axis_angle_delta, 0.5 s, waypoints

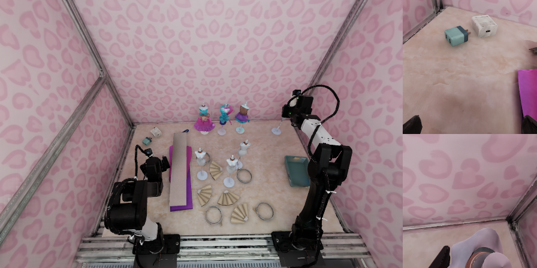R 619 -403 219, 87 -12 -48, -14 -99 0, 35. L 385 358 74, 84 26 -46, 34 -94 8, 93. Camera -105 90 878, 64 1 -77, -2 -100 -2

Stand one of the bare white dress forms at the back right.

right position: 0.6 -1.1 -2.7; rotation: -0.14 -0.43 -0.89 1.7; gripper: 3.0
left position: 0.0 0.0 0.0
